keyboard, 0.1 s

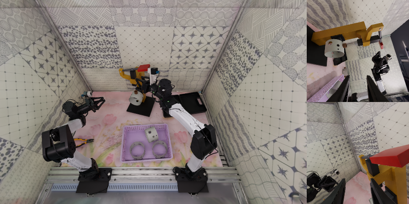R -76 464 555, -76 -13 64, 58 29 76, 46. L -345 615 517, 82 -7 56, 5 -98 -19, 32. Camera 895, 0 78 63, 100 -1 0

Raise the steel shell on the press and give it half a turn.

R> a3 f11 k2 e2 j3
